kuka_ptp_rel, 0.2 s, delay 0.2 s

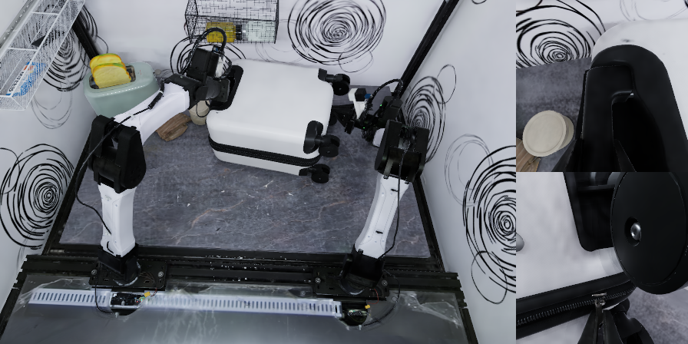R joints -15 140 87 34 -75 -17, 552 -290 106, 49 87 -8, 87 -50 -3, 6. L joints -24 120 105 -26 -8 -7, 546 91 197, 73 -18 -66, -23 -97 1, 29. Camera -176 -43 894, 51 0 -86, 3 -100 2

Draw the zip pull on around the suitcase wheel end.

R: PTP_REL {A1 0.12, A2 0.90, A3 1.87, A4 -0.86, A5 0.14, A6 0.15}
R: GRIP(3.6)
L: PTP_REL {A1 -0.04, A2 0.00, A3 -0.02, A4 0.03, A5 -0.12, A6 -0.01}
L: GRIP(25.2)
